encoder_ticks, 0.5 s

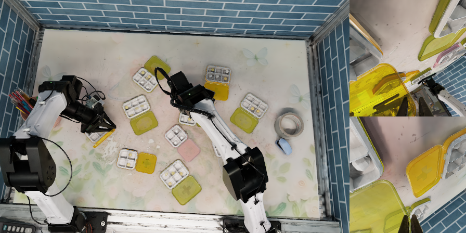R joints 32 133 114 -68 35 -36, 442 -143 70, 33 -46 -83, 84 -27 48, 3. L joints 4 123 89 -79 44 -14, 330 206 73, -25 -70 -67, 53 -67 52, 13. Camera 174 -27 948, 23 1 -97, 5 -100 0
2413,3563,3340,1277,2446,1633,3,2090,3445,3063,1146,2554,1884,13

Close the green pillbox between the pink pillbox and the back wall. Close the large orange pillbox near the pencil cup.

2418,3567,3349,1259,2457,1635,1,2090,3445,3064,1144,2556,1885,27
